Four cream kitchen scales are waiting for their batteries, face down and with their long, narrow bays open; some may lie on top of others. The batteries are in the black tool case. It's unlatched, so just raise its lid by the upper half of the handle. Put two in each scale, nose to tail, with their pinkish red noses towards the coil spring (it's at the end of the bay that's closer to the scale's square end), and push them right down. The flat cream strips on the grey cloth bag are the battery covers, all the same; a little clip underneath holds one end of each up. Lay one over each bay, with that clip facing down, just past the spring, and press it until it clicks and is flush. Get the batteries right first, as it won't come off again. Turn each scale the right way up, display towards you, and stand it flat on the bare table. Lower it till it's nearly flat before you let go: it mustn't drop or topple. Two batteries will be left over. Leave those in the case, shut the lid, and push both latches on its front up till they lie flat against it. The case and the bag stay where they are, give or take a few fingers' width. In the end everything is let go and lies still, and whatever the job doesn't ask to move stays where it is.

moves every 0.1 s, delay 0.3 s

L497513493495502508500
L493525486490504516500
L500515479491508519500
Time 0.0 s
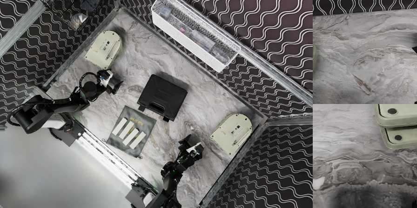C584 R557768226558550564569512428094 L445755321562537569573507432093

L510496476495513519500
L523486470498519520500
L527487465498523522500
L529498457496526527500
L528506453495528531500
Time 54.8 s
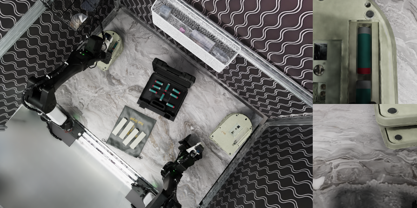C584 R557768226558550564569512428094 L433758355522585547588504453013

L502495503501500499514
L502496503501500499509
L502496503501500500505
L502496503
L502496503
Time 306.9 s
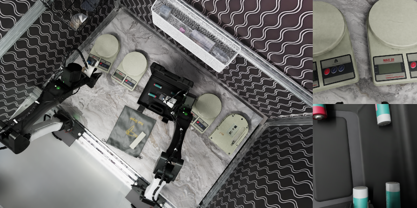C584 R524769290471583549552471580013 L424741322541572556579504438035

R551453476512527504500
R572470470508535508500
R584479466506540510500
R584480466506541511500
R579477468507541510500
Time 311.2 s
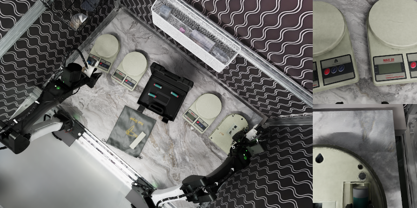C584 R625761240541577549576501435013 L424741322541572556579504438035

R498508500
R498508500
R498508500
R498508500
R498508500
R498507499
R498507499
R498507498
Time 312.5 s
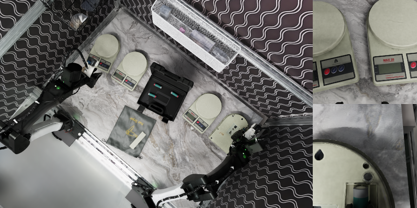C584 R624764241539578550578502437013 L424741322541572556579504438035

R499499498
R499499498
R499499498
R499500498
R499499498
R499499498
R499499498500501501514
R498500499500501501510
R498500499500500501506
R498500500
R498500499
R498500500
R498493500501500500500
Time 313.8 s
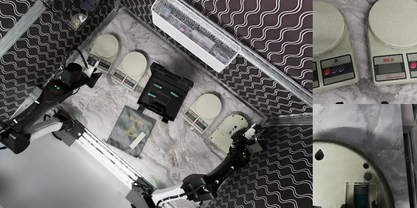C584 R624764241539578549577501437021 L424741322541572556579504438035

R499485501501500499500
R492480493
R485474486500500500500
R482472483
R486469487503498499500
R496471496505498496500
R504474502506498495500
R506477507506497494500
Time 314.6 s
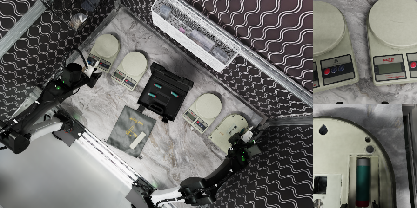C584 R619763236537582545576501435022 L424741322541572556579504438035

R506479509506497494500
R507478509506497494500
R507478509506497494500
R507479509506497494500
R507480509506497494500
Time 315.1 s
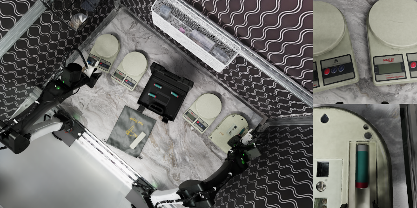C584 R616761232535583543575502434022 L424741322541572556579504438035

R506484506505498495500
R505491504503499497500
R502498501
R501502500
R500503500
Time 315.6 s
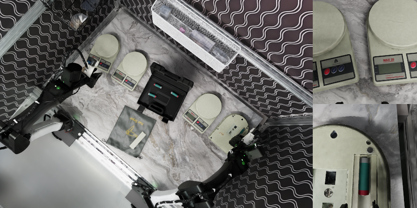C584 R618756235538579548577502437022 L424741322541572556579504438035

R500503500
R500503500
R500503500
R500503500
R500503500
R500503500
R500502500
R493496505500495499500
R486489510500489498500
R466483519500480496500
R449478525500473494500
R427481533500466494500
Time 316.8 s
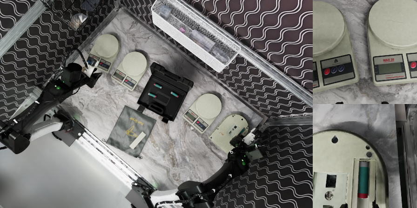C584 R618755235538578550578501438022 L424741322541572556579504438035

R416486539500461494500
R412495540500459494500
R413502537499459495500
R414504534499459495500
R414502532500459495500
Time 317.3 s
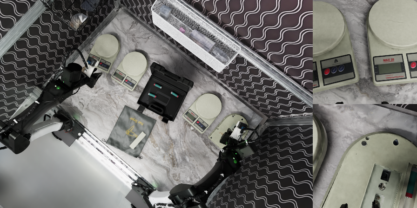C584 R602750243526577558593497462022 L424741322541572556579504438035

R411502529499459495500
R410502527499459496500
R409503525498459497500
R409504523497460498500
R410504521497460498500
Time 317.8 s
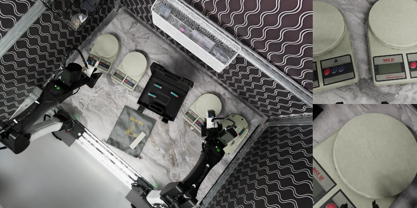C584 R569750260498576564598488517022 L424741322541572556579504438035

R413502522497460498500
R416502525498460497500
R418509526497461498500
R423516530498465497500
R429519535501469496500
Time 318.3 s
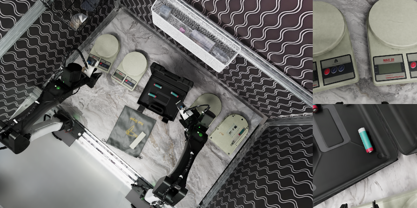C584 R537747274474578557576481562022 L424741322541572556579504438035

R441530526499477499500
R451540516496484501500
R465543504493491503500
R474541500493495503500
R483528498495497503500
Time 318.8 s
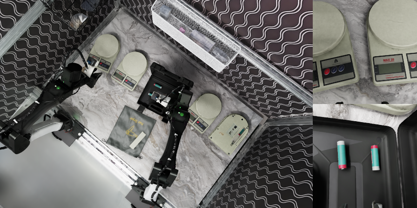C584 R510748291459578547544471585022 L424741322541572556579504438035

R488521496495498503500
R491520493494499503500
R491520492494499503500
R491520492494499503500
R491520492494499503500
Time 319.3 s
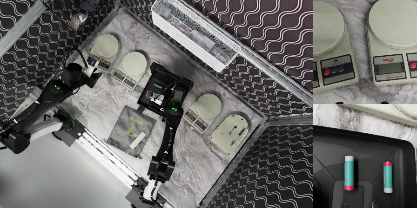C584 R504755293457579544539473588022 L424741322541572556579504438035

R491519493494499503500
R493513494495499503500
R495506496497499502500
R497500497
R499498498
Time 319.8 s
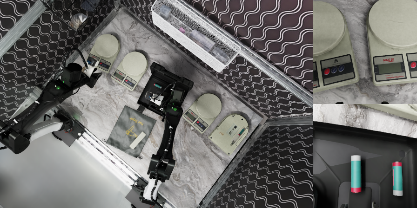C584 R503759292456580541539476589022 L424741322541572556579504438035

R499498499
R500498499
R500498501
R501498501
R501497502
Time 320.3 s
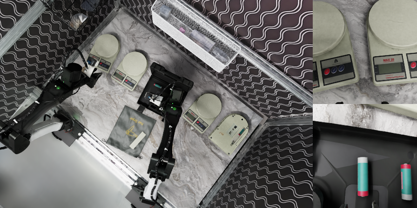C584 R502761291454580539539479590022 L424741322541572556579504438035

R501497502
R501497502
R501497502
R498502508503500499500
R494507513503500499500
R491512515503500499500
R489518516
R491518513
R494516513
R496515511501501499500
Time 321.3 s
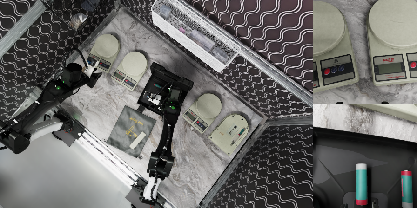C584 R499763293453580539538478590022 L424741322541572556579504438035

R496516509
R498512507
R500507505
R502504504
R503504503
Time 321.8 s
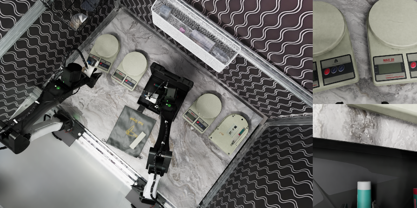C584 R495769296452579538537479590022 L424741322541572556579504438035

R503504502
R503504502
R502505501500501498494
R502505500499501498494
R501505499499500499489
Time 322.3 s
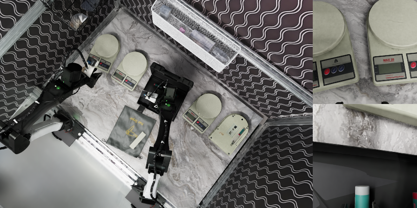C584 R495769297452579539538478590022 L424741322541572556579504438035

R500505498499500500491
R500504498499500500493
R500504498499500500495
R500504498498500500495
R500504498498500500504
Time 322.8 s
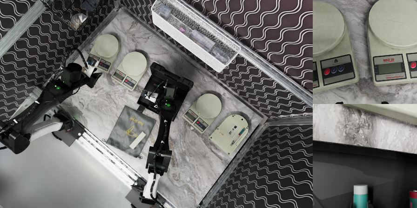C584 R496769297454579540538477590013 L424741322541572556579504438035

R500503497
R500503497
R500503498
R500503498
R500503498
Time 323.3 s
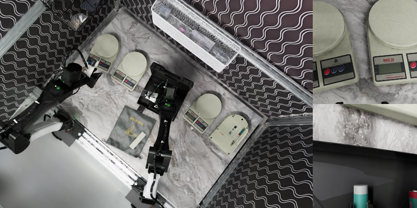C584 R496769297454579540538477590012 L424741322541572556579504438035

R500503498
R500503498
R500503499
R500502499
R500502499
R500502499
R500502499
R500502499
R500502499
R500502499
hold
R500495501502500499500
R501488502503500499500
R501475504506500499500
R502463506509500498500
R501444505514502497500
R500425504518504497500
R519424493516513499500
R538424489515520501500
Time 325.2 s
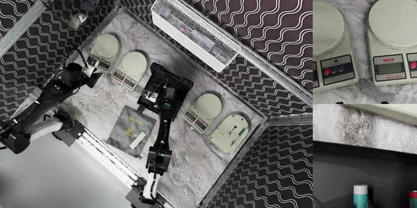C584 R496769297454579540538477590012 L424741322541572556579504438035

R560437481511528504500
R576450477507534505500
R582458474506537505500
R578460474505537505500
R574457475506536504500
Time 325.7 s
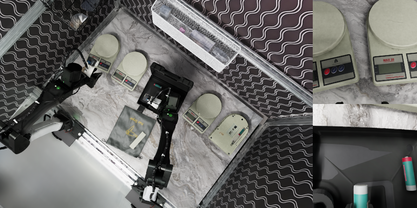C584 R504760286462580547554478581012 L424741322541572556579504438035

R575455476506536503500
R574456474506536503500
R575458471505537503500
R575461467504537503500
R574463466503537503500
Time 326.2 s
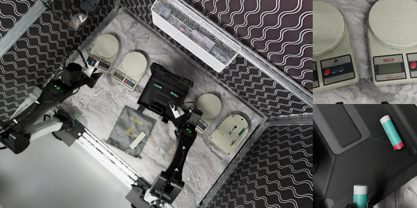C584 R534760270481583552587490548012 L424741322541572556579504438035

R573463466502536502500
R574461467502537501500
R576461469502537501500
R575468467500537502500
R574475465499537503500
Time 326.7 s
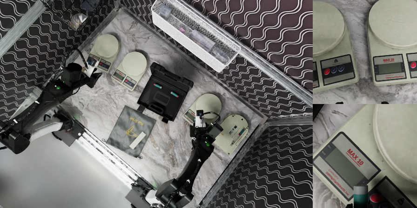C584 R561760253499588548600499503012 L424741322541572556579504438035

R573477464498536503500
R574473470501533500500
R576470475504530496500
R564476481505523494500
R553483485505518494500
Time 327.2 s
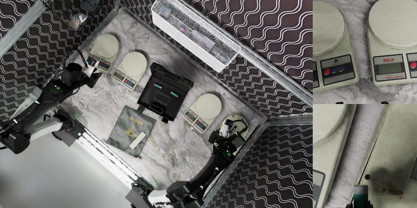C584 R586758239513592538593503462012 L424741322541572556579504438035

R537489489505512495500
R530490493505508495500
R521484497505505495500
R517483500505503495500
R515483499504503495500
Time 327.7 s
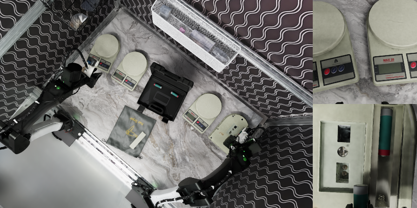C584 R607760230522593531578503437013 L424741322541572556579504438035

R513483498504502495500
R513483498504502495500
R512483498504502495500
R512484499504502495500
R510484501504501495500
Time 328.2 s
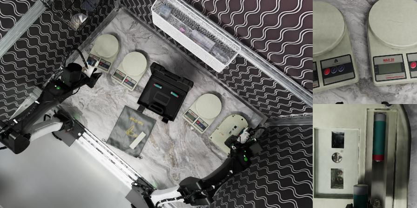C584 R609761230523592531577503436012 L424741322541572556579504438035

R508484505503500495500
R505485507503500496500
R504486506503500496500
R502491503502500498500
R500494501
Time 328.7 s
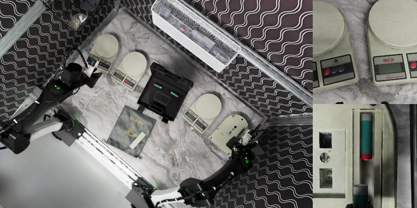C584 R611760228525592531575502434012 L424741322541572556579504438035

R498494501
R498494501
R499495500
R499494500
R499495500
R498495501
R499495500
R499497500
hold
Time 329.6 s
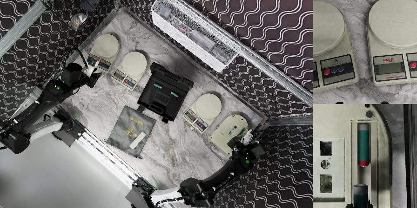C584 R613758229527591533575502434012 L424741322541572556579504438035

hold
hold
hold
hold
hold
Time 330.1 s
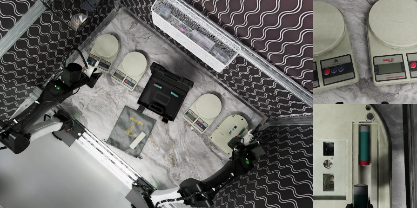C584 R612757229527590533575502434012 L424741322541572556579504438035

R505505502500499499500
R510511504500498499500
R510515505
R508523505
R503536502498498503500
R501542501497498504500
R500537501497498504500
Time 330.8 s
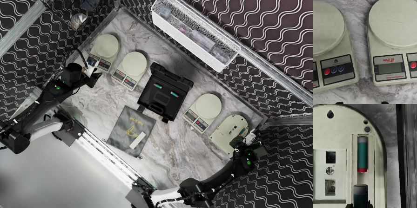C584 R614753231530588536575501434012 L424741322541572556579504438035

R499535500497498504500
R498533500497498504500
R499532499497498503500
R499532499497499503500
R498532499497499504500
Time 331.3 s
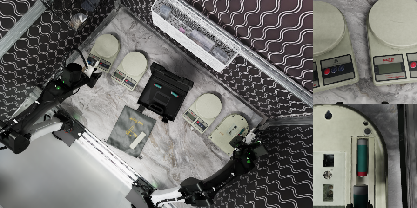C584 R615755231530588536575501434012 L424741322541572556579504438035

R498529499497499504500
R498519499497499502500
R499507499
hold
R499499498
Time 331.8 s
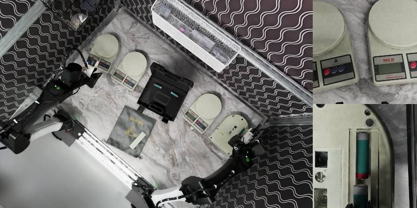C584 R615762231527590534576502435012 L424741322541572556579504438035

R498499498
R498499498
R498499498
R499499498
R499499498
R499499498
R499499498
R499499498
R498499498500500501514
R498499498500500501510
R499498499500500501506
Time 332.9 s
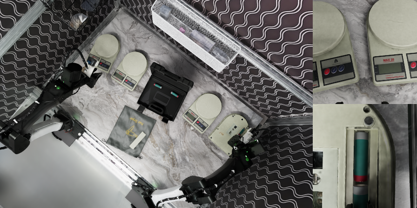C584 R615764231527590534576502435012 L424741322541572556579504438035

R500498501
R501498502
R501498502
R501491501501500499500
R501484502502500497500
